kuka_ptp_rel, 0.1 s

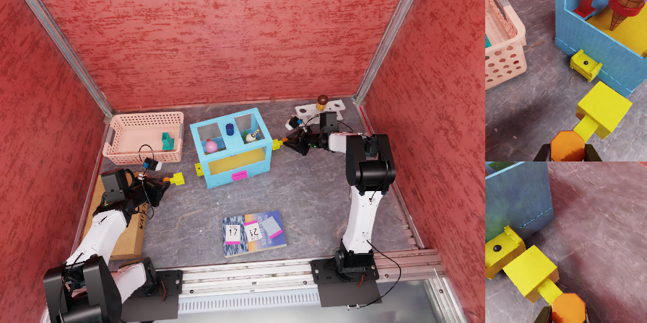R joints -2 124 74 -3 -49 -44, 486 -197 43, 43 73 -53, 86 -50 1, 21. L joints 11 66 29 -10 36 27, 300 262 106, 65 -47 -59, -55 -83 6, 21. Camera -119 4 887, 53 -1 -85, -6 -100 -2

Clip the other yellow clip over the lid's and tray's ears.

R: GRIP(10.5)
L: PTP_REL {A1 -1.51, A2 5.73, A3 -0.22, A4 6.94, A5 -1.92, A6 -2.18}
L: GRIP(10.7)
